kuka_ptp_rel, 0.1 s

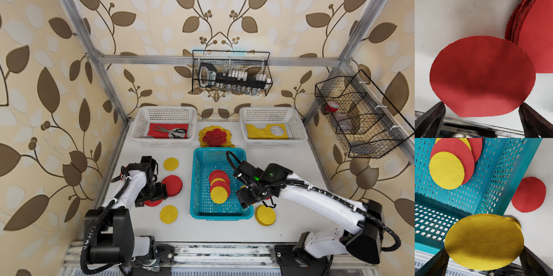R joints 52 83 72 -71 8 29, 183 -101 161, 19 3 -98, 38 -92 4, 80. L joints 1 80 50 -64 0 -17, 203 305 69, -6 -1 -100, 30 -95 -1, 87. Camera -99 76 900, 62 -1 -79, -1 -100 0

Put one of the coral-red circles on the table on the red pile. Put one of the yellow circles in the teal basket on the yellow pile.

R: PTP_REL {A1 -1.49, A2 -2.97, A3 -2.59, A4 -0.31, A5 -0.42, A6 -2.07}
R: GRIP(76.4)
L: PTP_REL {A1 -1.35, A2 1.68, A3 1.68, A4 -0.13, A5 0.10, A6 -0.96}
L: GRIP(83.7)
